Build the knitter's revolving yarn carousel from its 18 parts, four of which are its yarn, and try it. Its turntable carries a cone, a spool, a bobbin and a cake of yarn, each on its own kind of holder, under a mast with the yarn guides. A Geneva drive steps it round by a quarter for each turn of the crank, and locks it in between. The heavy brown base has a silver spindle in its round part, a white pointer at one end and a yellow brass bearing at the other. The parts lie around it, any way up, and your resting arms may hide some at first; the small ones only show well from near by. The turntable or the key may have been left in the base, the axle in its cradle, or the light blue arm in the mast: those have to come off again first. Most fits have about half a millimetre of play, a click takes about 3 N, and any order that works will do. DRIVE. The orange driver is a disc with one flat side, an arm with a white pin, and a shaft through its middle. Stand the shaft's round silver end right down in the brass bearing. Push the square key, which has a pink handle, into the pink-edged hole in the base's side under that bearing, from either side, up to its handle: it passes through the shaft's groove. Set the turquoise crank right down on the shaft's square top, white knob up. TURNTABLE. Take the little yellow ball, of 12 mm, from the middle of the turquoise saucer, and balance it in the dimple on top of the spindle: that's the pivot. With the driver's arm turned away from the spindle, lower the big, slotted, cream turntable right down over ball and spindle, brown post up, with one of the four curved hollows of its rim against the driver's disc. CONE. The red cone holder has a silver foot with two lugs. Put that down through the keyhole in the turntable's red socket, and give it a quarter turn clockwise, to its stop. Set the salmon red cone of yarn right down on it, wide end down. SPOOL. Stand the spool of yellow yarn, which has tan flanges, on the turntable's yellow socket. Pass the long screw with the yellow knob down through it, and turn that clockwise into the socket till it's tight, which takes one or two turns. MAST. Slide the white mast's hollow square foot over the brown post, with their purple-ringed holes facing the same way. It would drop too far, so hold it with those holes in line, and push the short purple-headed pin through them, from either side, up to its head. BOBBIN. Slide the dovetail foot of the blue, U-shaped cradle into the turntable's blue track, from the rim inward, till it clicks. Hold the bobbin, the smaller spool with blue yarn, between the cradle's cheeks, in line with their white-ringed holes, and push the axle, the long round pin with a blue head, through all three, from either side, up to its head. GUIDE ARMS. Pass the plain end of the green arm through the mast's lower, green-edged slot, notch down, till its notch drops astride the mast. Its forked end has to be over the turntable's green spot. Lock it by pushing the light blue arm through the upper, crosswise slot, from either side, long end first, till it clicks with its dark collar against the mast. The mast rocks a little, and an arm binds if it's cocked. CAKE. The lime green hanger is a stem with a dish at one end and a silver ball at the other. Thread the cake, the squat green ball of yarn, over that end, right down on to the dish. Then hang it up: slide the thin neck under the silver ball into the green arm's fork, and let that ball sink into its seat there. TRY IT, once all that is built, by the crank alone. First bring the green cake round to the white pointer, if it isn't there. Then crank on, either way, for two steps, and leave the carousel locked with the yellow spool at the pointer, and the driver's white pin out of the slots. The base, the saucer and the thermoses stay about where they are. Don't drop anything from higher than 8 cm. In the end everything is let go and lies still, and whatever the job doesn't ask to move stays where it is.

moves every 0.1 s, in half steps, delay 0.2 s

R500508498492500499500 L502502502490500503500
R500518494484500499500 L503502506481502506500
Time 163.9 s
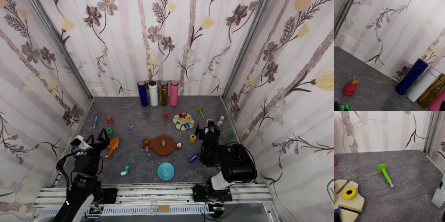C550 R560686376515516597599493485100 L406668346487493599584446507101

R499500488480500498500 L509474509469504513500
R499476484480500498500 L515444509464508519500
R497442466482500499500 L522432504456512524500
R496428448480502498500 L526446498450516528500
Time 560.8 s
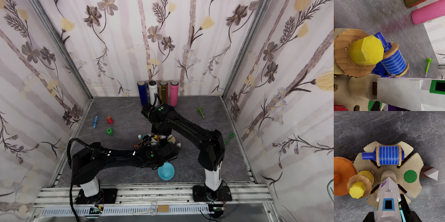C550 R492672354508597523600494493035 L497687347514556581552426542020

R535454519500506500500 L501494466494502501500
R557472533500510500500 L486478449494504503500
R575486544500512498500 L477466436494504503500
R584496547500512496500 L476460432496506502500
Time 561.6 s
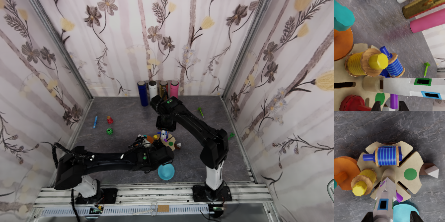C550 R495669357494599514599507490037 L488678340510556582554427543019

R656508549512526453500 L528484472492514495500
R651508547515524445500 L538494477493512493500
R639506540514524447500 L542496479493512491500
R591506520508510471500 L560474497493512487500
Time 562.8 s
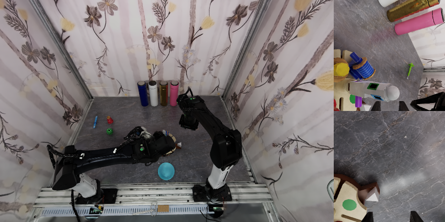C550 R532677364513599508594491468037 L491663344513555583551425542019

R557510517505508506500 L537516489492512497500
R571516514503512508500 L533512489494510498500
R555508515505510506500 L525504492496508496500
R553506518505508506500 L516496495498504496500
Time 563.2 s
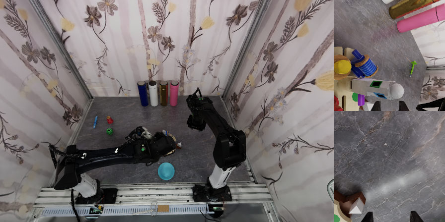C550 R543680364513599505592490462037 L493665343514557581552426543019

R554506523507508507500 L510496497
R572514522505512508500 L506496499
R559512519503510506500
R555516519501508506500
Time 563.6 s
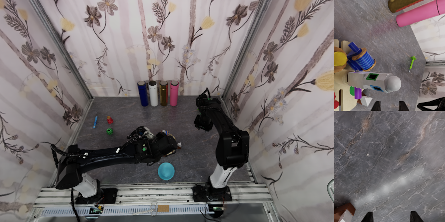C550 R554682366511599503589491455037 L495664343517558580552426542019

R556524521501506506500
R572530522499510508500
R558524521501508506500
R557524517501508506500
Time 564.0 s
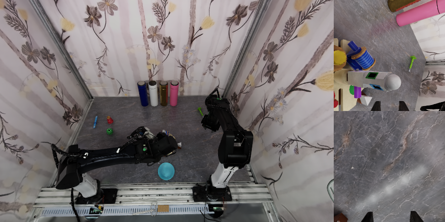C550 R565684366509600502585493449037 L495665343517558580552426542019

R561522517503508506500
R577528516503512506500
R563524515504510504500
R559524515506508504500
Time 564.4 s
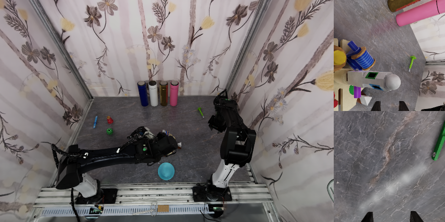C550 R575688367507600499582494443037 L496665343517558580552426542019

R561524513506508504500
R572528508505510506500
R566526507504510504500
R550528506504508504500
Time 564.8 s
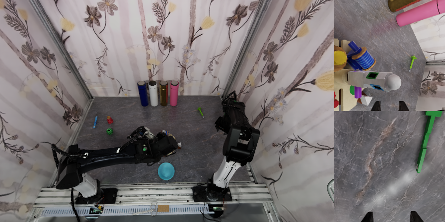C550 R585691366505600498578495437037 L495665343517558580552426542019

R538526507506506502500
R532528507506504502500
R530530502504506504500
R528530502502504504500
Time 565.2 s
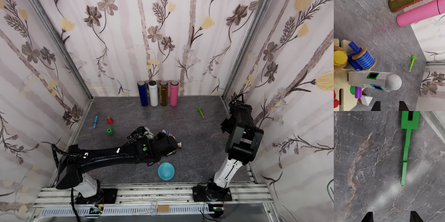C550 R593694365504600498574496433037 L495665343517558580552426542019

R522528504
R518524503502502502500
R518522501502504502500
R518522501
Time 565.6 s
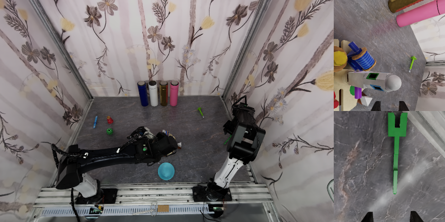C550 R597697364503600498572496431037 L495665343517558580552426542019

R520524502502504504500
R514522503
R509518507
R505512508
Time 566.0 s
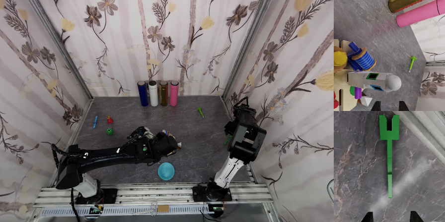C550 R599699363503600497571496429037 L495665343517558580552426542019

R503510508
R505510508
R505510508
R503510506
R504506504
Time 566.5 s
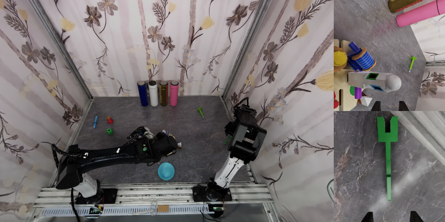C550 R600700363502600497571497429037 L495665343517558580552426542019

hold
hold
hold
hold
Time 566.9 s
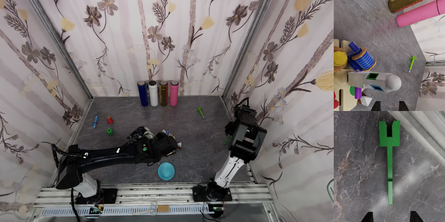C550 R600701364501600498571498429037 L495665343517558580552426542019

hold
R500522500500500500493
R500538500500500502493
R500550500
R502540504
R503530508
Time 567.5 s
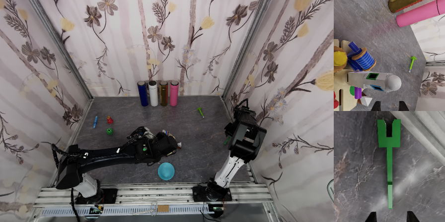C550 R600704363501600498571498429031 L495665343517558580552426542019

R503522510
R503522506
R502522504
R500520504
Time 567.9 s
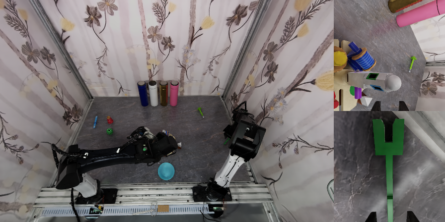C550 R600709363500600498570498429031 L495665343517558580552426542019

R502518504
R500518504
R500516502
R500510502
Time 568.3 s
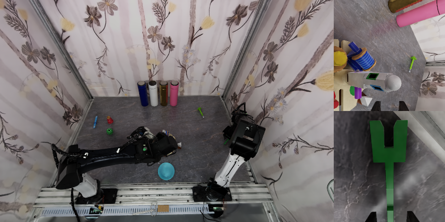C550 R600712363500600498571498429031 L495665343517558580552426542019

R500504502
hold
hold
hold
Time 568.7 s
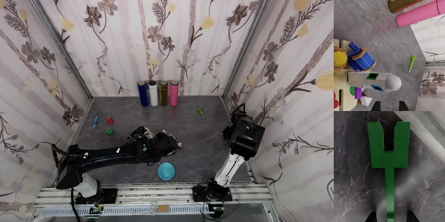C550 R600714364500600498570498429031 L495665343517558580552426542019

hold
R498500500500500500470 L498502498501506508509
R498500500500500500470 L498502496503510516509
R498500500500500500488 L497500494505518531506
L495500492509524541500
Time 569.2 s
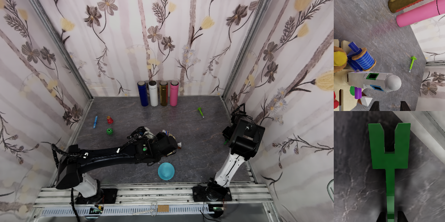C550 R600714364500600499571499429009 L495665343517558580553426542024

R495486494498498502500 L491498491510528547500
R491474489496496504500 L489498491512528549500
R473450492497484510496 L487496491512528551500
R456426494501474514496 L485496491512530551500
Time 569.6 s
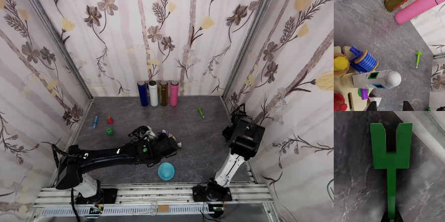C550 R600714364500600499571499429005 L495665341516558580568435533027

R464428501505478510496 L485496493509522539500
R451426508513468511496 L483496493509522539500
R439430509517460515496 L481494490509522541500
R425434504518452520496 L479494488510526547500
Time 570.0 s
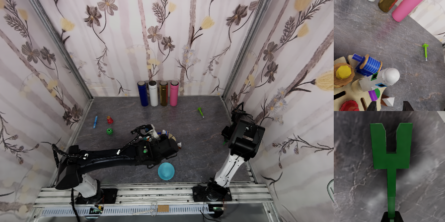C550 R596710362494600496576502436005 L495666340514557581583449521027

R416438501518448522496 L477492488512528549500
R412444493518448524496 L477490488512528551500
R411448485516448523496 L475490488512528551500
R411450479518448526496 L475490488512528551500
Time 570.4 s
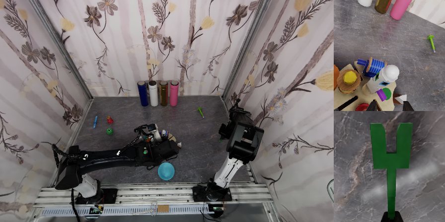C550 R586703363486599501588513454005 L493667338512557581594466509027

R412450477518448526496 L475490488512528551500
R412448477520448526496 L473490490512528551500
R410446474522448526496 L473490490512528551500
R410446472522450528496 L473490490512528553500
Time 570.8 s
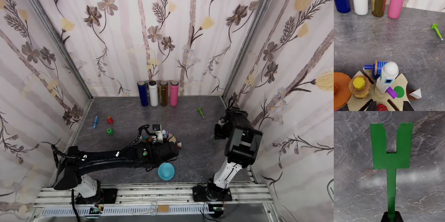C550 R574698361475597502594525478005 L492667337510555583599489495027

R412446469524450528496 L473490488512530551500
R414446471524452528496 L475492488512530553500
R414448469526452528496 L473490490512528551500
R416450475526452528496 L477490490512528551500
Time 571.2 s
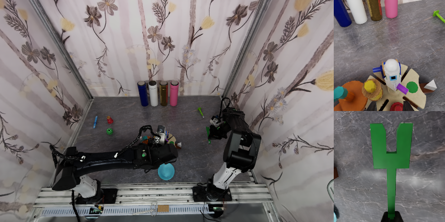C550 R562693357463593503593537504005 L489667335509554584597513481027

R417452479526454528496 L475490490512528551500
R439460487520468522496 L477492492509520539500
R445464491518472522496 L476492494507518535500
R448468494516474519496 L478492494507516533500
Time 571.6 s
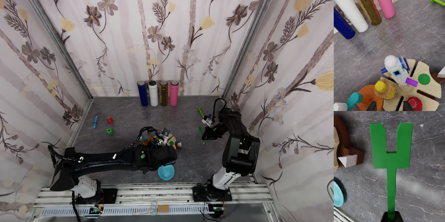C550 R551689354452588503585545528005 L487666334508552585588536470027

R448468494516474519496 L481490492507516531500
R458470495513480517496 L482490495506512523500
R464472495511484515496 L482490495504510518500
R466474495511486515496 L484490497505510514500
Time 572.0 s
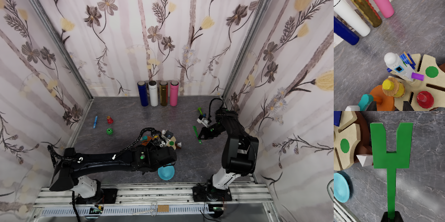C550 R545687354446584502577548541005 L485666334507551586579550464027

R466474495509486513495 L484490497505508514500
R466474495509486513495 L486488497505508512500
R468474495509486513495 L486490497505508510500
R468476497509486515495 L486490497503508510500
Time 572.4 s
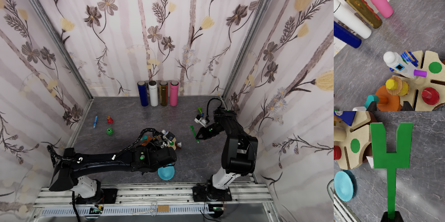C550 R542686354443582501573549548006 L485666334506551586573556461027

R472476498507488513495 L488490497503506508500
R478478498505492510495 L488490497504504504500
R482480499503496508495 L488490497
R486480499503498508495 L488490497
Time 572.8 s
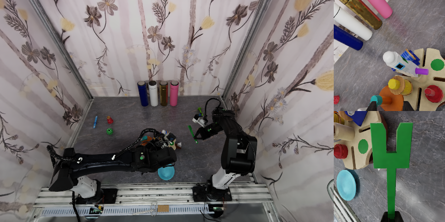C550 R539686354441581500568550553006 L484666334506550586569561460027

R486480499503498508495 L488490497
R488480499503498508495 L490492499
R488482499503498508495 L494496500
R490482497501498506495
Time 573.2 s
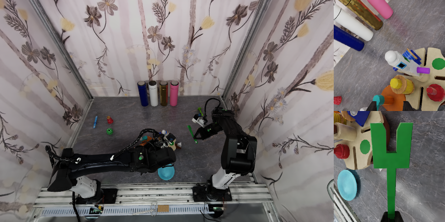C550 R539685354440580500567550554006 L483665333507549587568561460027

R492484499
R496488500
R498490504
R502494502
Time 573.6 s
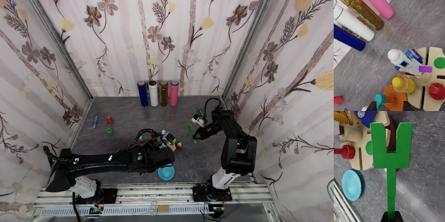C550 R537684353438578499565553554006 L483665333507549587568562460027

R502496502
hold
hold
hold
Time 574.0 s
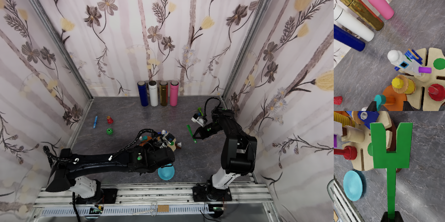C550 R537683353437578500565553555006 L483664333507549587568561460027

R478492500509488507495 L504500502503508516500
R456486500517476515495 L506498502503516530500
R436480499522464524495 L512496505506522543500
R430476500526460528495 L517494507508526549500
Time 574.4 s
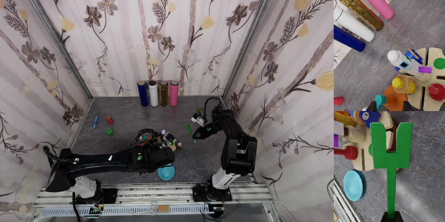C550 R536683353437577499563552557006 L483664333507549587566563459027

R430474500527460532495 L521494508510526553500
R430478496527462534495 L525494510509528555500
R430482492523462534495 L527494510509528557500
R430484492521462534495 L527494510509528557500
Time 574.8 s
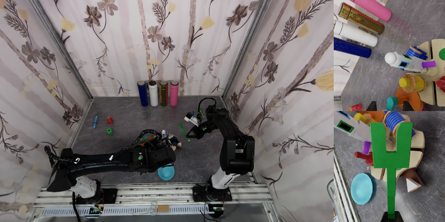C550 R525678352428569496543549576006 L483663334507547588545577455027

R430486492521464534495 L525494512507526555500
R433482490521466534495 L523496512507524555500
R454490494514478525495 L523498512508524553500
R476498502509488517495 L523498510508524553500
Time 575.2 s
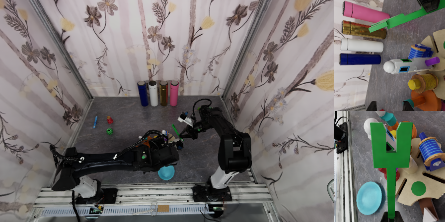C550 R515674350420558488519544588006 L486661336507545589518587455027

R491506507501496508495 L521500510508524553500
R495512510 L525498510506524553500
R497512510 L525498510506524553500
R497514508 L525498510506524553500
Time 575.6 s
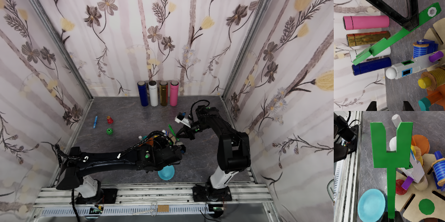C550 R511672348416553485509539591006 L488660337507543590491590458027

R500512506 L523500510506524553500
R500506504 L521502510505524555500
L523502510505524555500
L523504510505524555500
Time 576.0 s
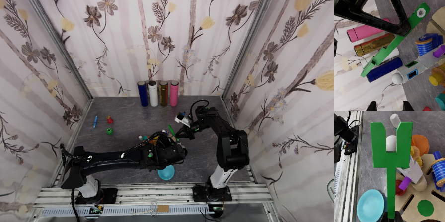C550 R510673349416552484508541591006 L491658339508541591466586463027

L523504512505524555500
L523504512505524555500
L523504512505524555500
L523504512505524555500
